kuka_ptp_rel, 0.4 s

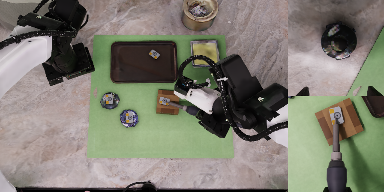R joints 33 79 44 -35 -12 -27, 222 -123 75, 19 35 -92, 88 -47 0, 18. L joints -19 107 72 -51 0 -39, 331 187 52, 7 -2 -100, 34 -94 4, 67. Camera 0 5 859, 32 1 -95, 0 -100 -1

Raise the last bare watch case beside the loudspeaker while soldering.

R: GRIP(0.0)
L: PTP_REL {A1 1.15, A2 3.46, A3 4.76, A4 -2.76, A5 -0.05, A6 16.86}
L: GRIP(67.7)
